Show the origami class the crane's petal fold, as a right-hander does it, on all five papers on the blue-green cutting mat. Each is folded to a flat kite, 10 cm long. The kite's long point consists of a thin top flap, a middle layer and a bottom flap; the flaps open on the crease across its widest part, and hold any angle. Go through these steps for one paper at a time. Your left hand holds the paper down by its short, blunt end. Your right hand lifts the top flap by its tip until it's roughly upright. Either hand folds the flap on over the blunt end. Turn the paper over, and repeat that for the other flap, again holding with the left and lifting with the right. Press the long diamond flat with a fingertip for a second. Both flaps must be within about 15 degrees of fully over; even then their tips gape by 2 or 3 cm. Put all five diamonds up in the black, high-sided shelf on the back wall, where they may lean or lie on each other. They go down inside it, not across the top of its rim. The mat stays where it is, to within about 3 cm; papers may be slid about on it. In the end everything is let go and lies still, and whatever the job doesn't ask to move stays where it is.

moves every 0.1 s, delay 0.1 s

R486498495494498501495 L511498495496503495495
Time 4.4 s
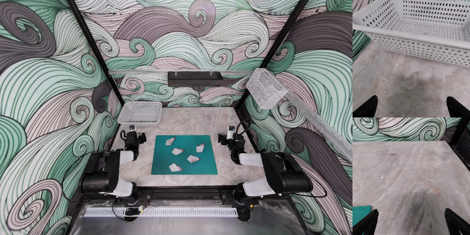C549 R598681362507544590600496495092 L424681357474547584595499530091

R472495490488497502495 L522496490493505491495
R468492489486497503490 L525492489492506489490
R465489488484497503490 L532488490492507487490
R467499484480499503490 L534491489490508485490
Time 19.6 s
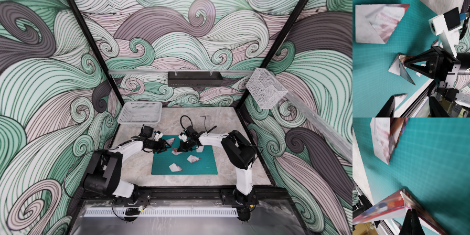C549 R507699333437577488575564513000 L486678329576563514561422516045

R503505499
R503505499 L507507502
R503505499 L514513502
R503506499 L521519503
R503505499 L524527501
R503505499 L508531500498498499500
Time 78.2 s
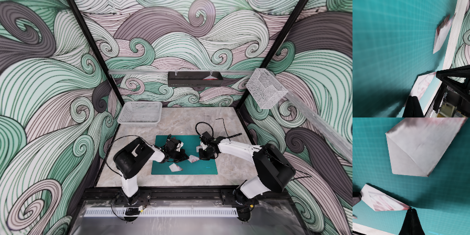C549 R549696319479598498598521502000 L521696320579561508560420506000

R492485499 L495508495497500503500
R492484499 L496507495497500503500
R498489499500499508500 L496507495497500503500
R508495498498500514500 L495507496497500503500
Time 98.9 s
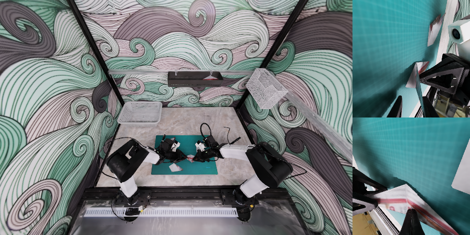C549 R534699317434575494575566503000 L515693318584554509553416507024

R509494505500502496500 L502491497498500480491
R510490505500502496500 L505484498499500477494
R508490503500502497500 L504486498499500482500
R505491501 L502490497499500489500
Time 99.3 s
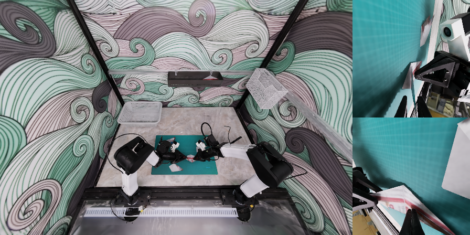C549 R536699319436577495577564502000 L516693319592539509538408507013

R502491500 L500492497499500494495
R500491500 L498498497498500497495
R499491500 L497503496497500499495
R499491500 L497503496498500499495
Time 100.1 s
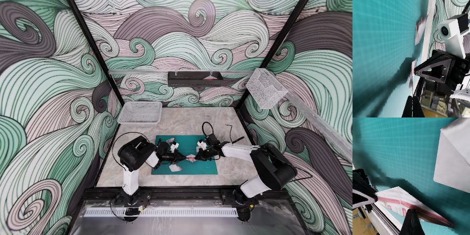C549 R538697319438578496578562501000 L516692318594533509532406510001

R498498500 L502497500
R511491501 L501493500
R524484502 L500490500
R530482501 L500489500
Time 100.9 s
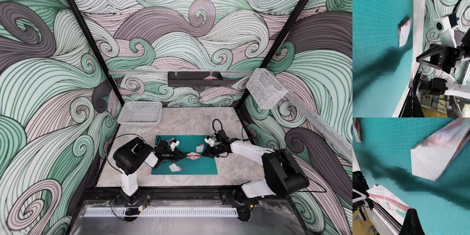C549 R551690323438578501578562500000 L517684320595527512527404503001

R506494515498485496500 L488495541508482504500
R495496520499485497500 L488505539505483506500
R494501525499485495500 L489508543507483505500
R495503522498484493500 L490511546509482505500
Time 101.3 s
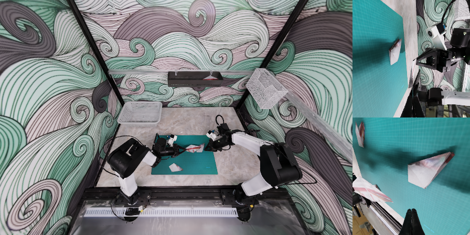C549 R555687332441580497580559508000 L516679328594524525525403496001

R495503519498486494500 L491514541507484506500
R496503521498486494500 L491513529504487506500
R497503517497487493500 L493511517502491505500
R497504520497487493500 L493512511500493505500
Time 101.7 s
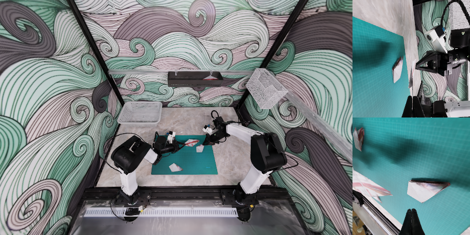C549 R554686343447584492582554519000 L515679337591521536526404491001

R497505509496490495500 L494514509498494506500
R499505503495491496500 L494515508497494506500
R499505501495492496500 L494516508497495506500
R497505504496493496500 L494515506497496505500
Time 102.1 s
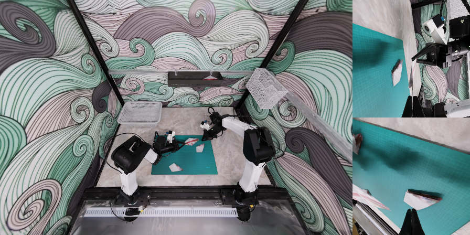C549 R553685350452587488583549527000 L515679338590521539527404490001

R497505504496494497500 L496513504496497505500
R497506501496494498500 L497510501497498503500
R498506500495495498500 L499505500
R497506500496495498500
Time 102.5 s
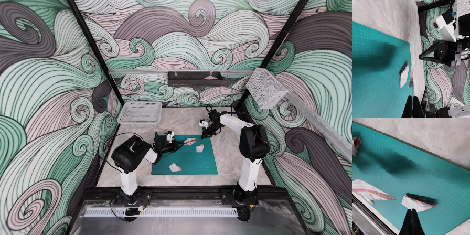C549 R553685354455588486583547531000 L513682339587525542531405493001

R497506501496495498500
R497506500496495498500
R497506497496496499500 L501500499521506509500
R498507494495497499500 L501500499542512517500
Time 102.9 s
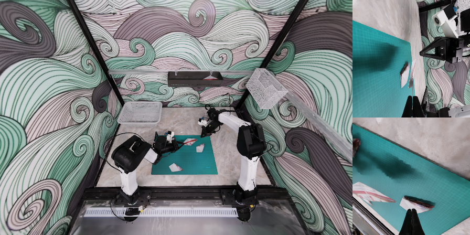C549 R553685357458589486583545534000 L513682339587526542532406492001

R498507492495498500500 L501500499560517524500
R497507493495498500500 L501499499569519528500
R497507494496499500500 L501498499574521530500
R497507494496499500500 L501498499576521531500
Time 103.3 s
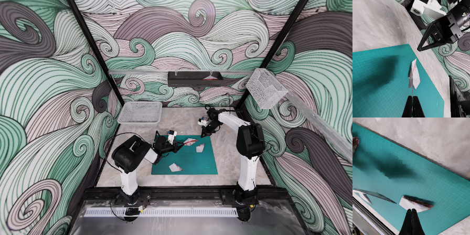C549 R553685357458590484583544534000 L512683341588524541546432443001

R497506495497499500500 L501498499577522531500
R498503496 L501497499578522531500
R499501498 L501497499578522531500
L501497499578522531500
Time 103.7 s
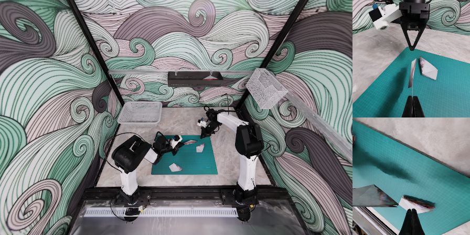C549 R552686356459589481583545534000 L512682343589523539539503408001

L501497499578522531500
L501497499578522531500
L501497499578522531500
L501497499578522531500
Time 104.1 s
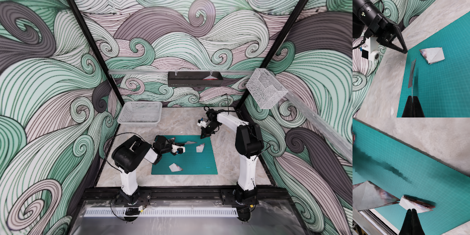C549 R552686355459589481583545534000 L512680344590524536507573432001

L501497499557516522500
L501497499535510513500
L501497499518505506500
L501497499509503502500
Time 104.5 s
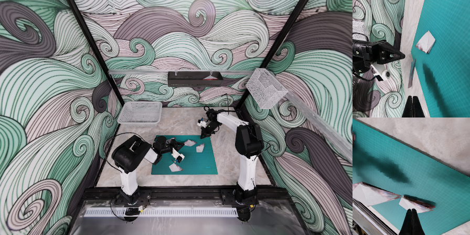C549 R552686355459589481583545534000 L513678343590526534480596479001

L501497499504502500500
L501497499
L501497499
L501498499
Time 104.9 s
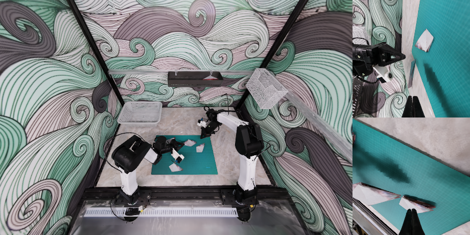C549 R552686355459589481583545534000 L513678343590526534478596485001

L501498499
L501499498
hold
hold
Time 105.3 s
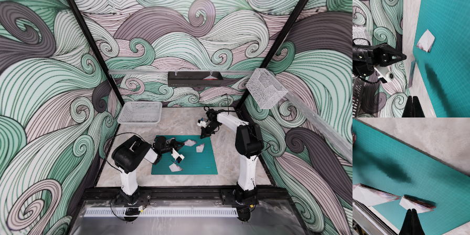C549 R552686355459589481582545534000 L513677343590525534478597486001

hold
hold
hold
hold
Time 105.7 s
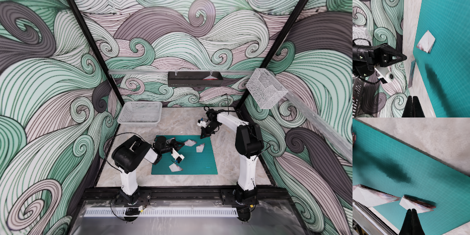C549 R552686355459589481582545534000 L513677343591525534479597485001

R497509495 L500502500
R494518490500501500500 L500504500
R491527486 L500506500
R488527485500503500500 L500507500
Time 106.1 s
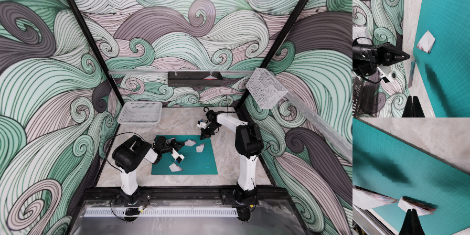C549 R552690353459589480583546533000 L513678343591525534479597485001

R487515494503503501500 L500504500
R487504499504503501500
R486496503505502502500
R484494500504502501500
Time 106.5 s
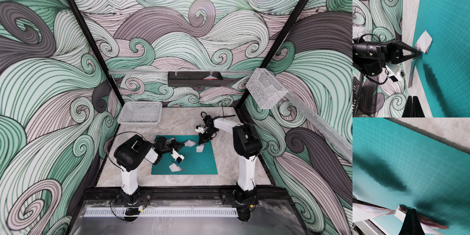C549 R549697349460589478583546532000 L513679343591525534479596484001

R483493497503502501500
R482492495502502501500
R487491497502502501500
R490490498502501502500
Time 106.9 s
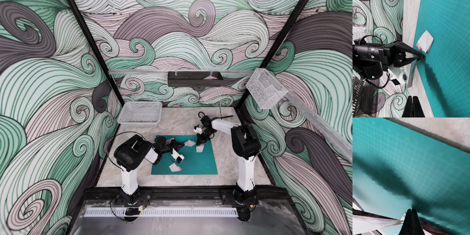C549 R546698349460589479584545532000 L513678343591525534479597485001

R490489498503500502500 L499507499
R490489497503500502500 L498512498
R491489497503500502500 L497516498
R490488497502500502500 L497518497
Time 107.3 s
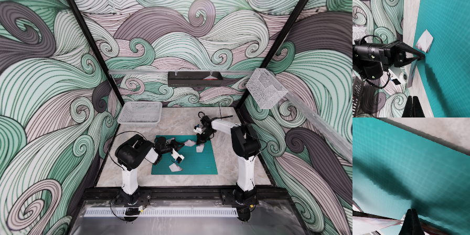C549 R546699349460590480584544531000 L513679343591524534480597486001

R490488497502499503500 L497518498
R490489497501499504500 L497516499
R498491500500499504500 L499508500
R505496503499499503500 L501503500
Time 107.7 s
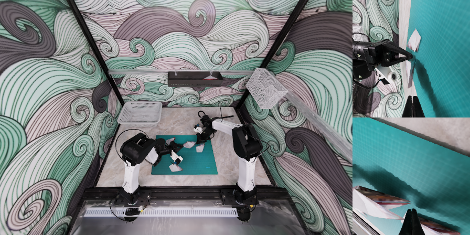C549 R545696349461590483585543531000 L511685343591525534479596484001

R510499504498499503500 L501502500
R513500506498499503500 L501502500
R516501507 L501502500
R517504507 L501502500
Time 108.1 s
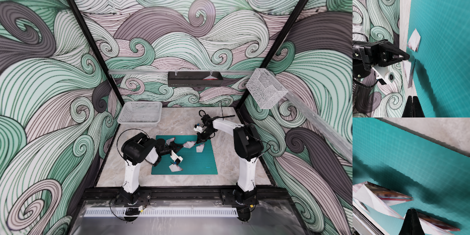C549 R545694349458589483583546533000 L511685343591525534480597484001

R517503507 L501502500
R519503508499501497500 L500502500
R520501509499501497500 L500502500
R522501510500501496500 L499503500
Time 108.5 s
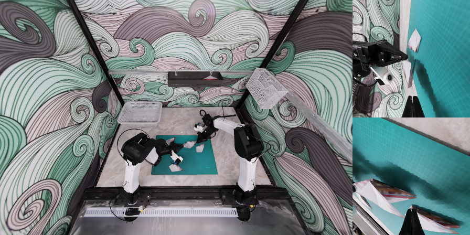C549 R545693349456588481581548534000 L511685343591524534480597485001

R522502509499502496500 L499502500
R520504508499502496500 L499502500
R518506507499502496500 L499502500
R517506507500501496500 L499502500
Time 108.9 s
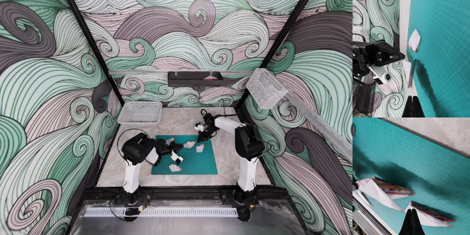C549 R546692350455587481581548533000 L511685343591524534479597485001

R517507508500502496500 L499502500
R517507508500502496500
R515507507500502496500 L499502500
R511508504500501496500
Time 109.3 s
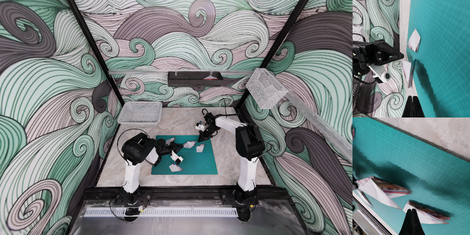C549 R548691351455588482581548533000 L511685343591524534479597485001

R507509501499500496500 L499502500
R504508499499499497500
R502506499
R501503499
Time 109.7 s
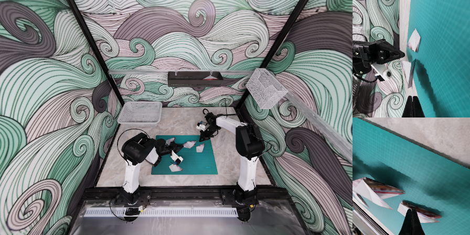C549 R551693352458589482583546532000 L511685343591524534479597485001

hold
hold
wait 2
L500501500499500500519
L500501500499500500519
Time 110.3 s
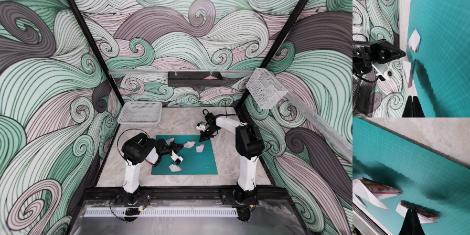C549 R551693352458589482583545533000 L511685343591525534479597485004

L500499500500500500513
L501494500
L502492501503501498500
L502491501503501498500
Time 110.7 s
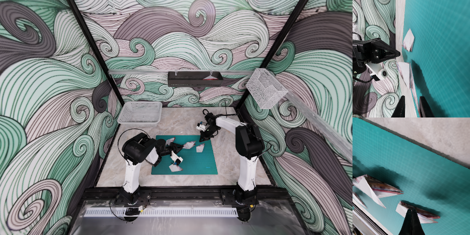C549 R551693352458589482583545533000 L511688343590528534477596482019

L496493499500501505500
L491496496497501512500
L486497494495501518500
L483503492492500522500
L473509488492500518500
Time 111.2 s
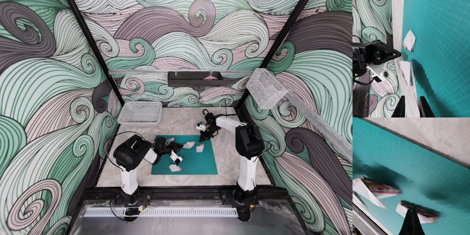C549 R551693352458589482583545533000 L510684342587536533469593482019

L465510485493500513500
L463500484494500508500
L468489482496501505500
L483486486478492493500
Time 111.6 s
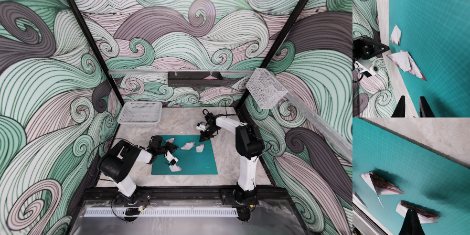C549 R551693352458589482583545533000 L500684340581548533458587476019

L493492488459481484500
L498503489441471477500
L499503491433465473500
L499501494431462471500
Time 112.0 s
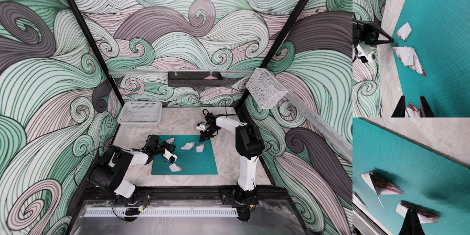C549 R551693352458589482583545533000 L497682338581548533477579443019

L500499495429461470500
L500499495429460470500
L500499495428459469500
L500498497428459469500
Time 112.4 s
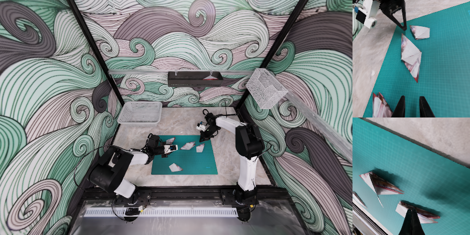C549 R551693352458589482583545533000 L495684337581547535524528407019

L500497497428458469500
L500497497429459470500
L500497498429459470500
R499500500498501504500 L500497498429458470500
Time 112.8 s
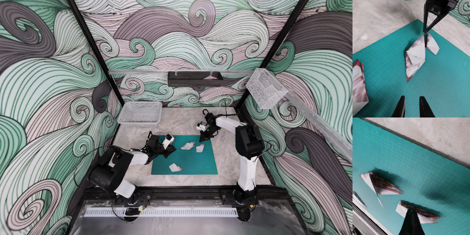C549 R551693352458589482583545533000 L495686335579548537558458430019

R498500500497502508500 L500496499430458470500
R498501499496502511500 L514498504445467479495
R498503499495502512500 L528501509460478488495
R498503499496501510500 L527501511476487495491
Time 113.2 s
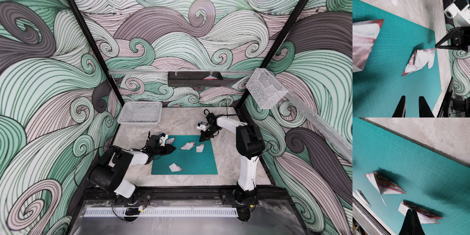C549 R551693352453586481581551530000 L497687333578551537557418493016

R496504499496501510500 L528502513484491499493
R496503499496500509500 L523505512487492502494
R497503499496501509500 L525507513488493503495
R498503499497500507500 L518505509492495503500
